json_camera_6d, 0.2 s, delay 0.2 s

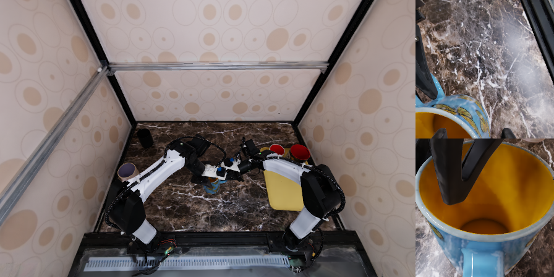R 69 185 818, -85 47 23, -23 -73 64, 16. L 17 190 753, 55 65 52, -32 74 -59, 37. Camera 885, 1 -63 -77
{"right": {"position": [0.069, 0.185, 0.818], "rotation": [-0.468, -0.498, -0.730, -0.229, -0.729, 0.645], "gripper": 0.016}, "left": {"position": [0.017, 0.190, 0.753], "rotation": [0.770, -0.156, -0.619, -0.323, 0.741, -0.588], "gripper": 0.037}}

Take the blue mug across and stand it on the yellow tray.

{"right": {"position": [0.069, 0.178, 0.814], "rotation": [-0.442, -0.505, -0.742, -0.220, -0.741, 0.635], "gripper": 0.000}, "left": {"position": [-0.013, 0.152, 0.731], "rotation": [0.820, -0.242, -0.519, -0.187, 0.743, -0.642], "gripper": 0.038}}
